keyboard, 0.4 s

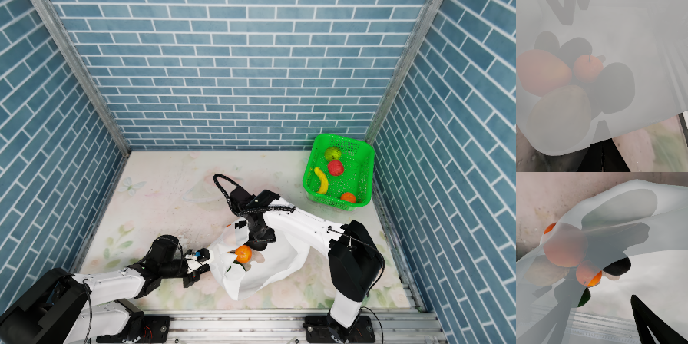R -9 772 354, -10 99 9, 99 9 13, 78. L -148 845 288, 81 55 21, 23 2 -97, 0. Camera 880, 1 77 64, 100 -1 0

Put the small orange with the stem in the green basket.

R> a10 f4 s10
